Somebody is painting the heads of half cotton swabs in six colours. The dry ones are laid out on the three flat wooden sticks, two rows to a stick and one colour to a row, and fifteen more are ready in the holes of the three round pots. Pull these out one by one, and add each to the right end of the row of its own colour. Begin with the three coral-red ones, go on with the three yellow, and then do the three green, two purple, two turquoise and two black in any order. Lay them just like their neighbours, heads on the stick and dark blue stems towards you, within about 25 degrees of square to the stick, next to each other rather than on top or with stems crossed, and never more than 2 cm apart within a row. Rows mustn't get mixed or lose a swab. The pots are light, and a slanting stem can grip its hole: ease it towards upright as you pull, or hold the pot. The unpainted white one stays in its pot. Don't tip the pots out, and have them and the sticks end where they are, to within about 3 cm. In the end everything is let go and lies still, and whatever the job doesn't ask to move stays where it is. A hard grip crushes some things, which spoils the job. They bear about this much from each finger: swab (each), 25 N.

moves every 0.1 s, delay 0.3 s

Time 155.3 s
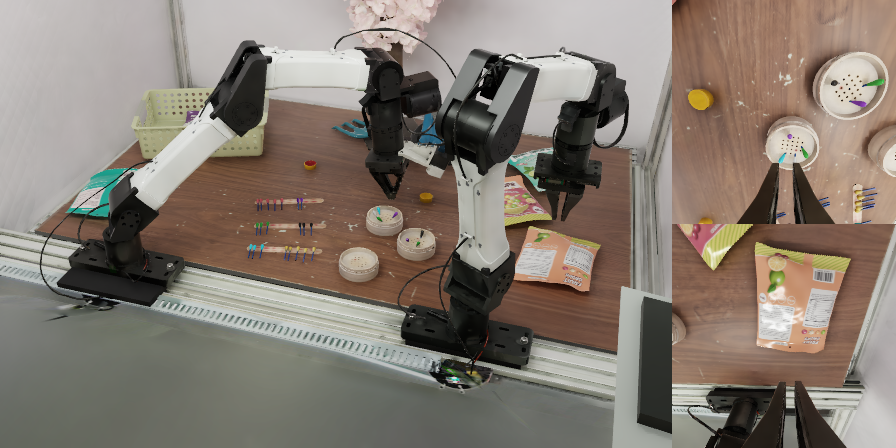C535 R591679508501600503595500468011 L525694552510599497465501406014

L506506497500506498500
L506504497500504498500
L507504497499503498500
L507504497499503498500
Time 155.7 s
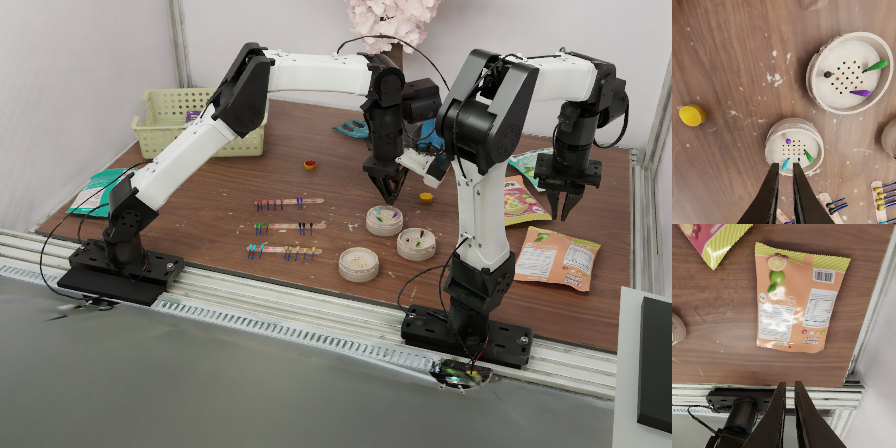C535 R591679508501600503595500468011 L525696552509600497453502412014

L506504497499502498500
L505503497
L503502498
L501501499
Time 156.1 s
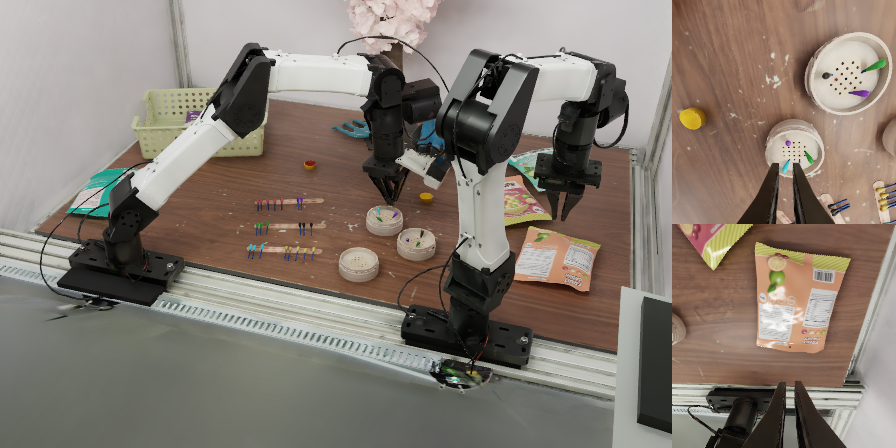C535 R591679508501600503595500468011 L525696552510599497452502412014

L499502500
L497502500
L497502500
L497502500
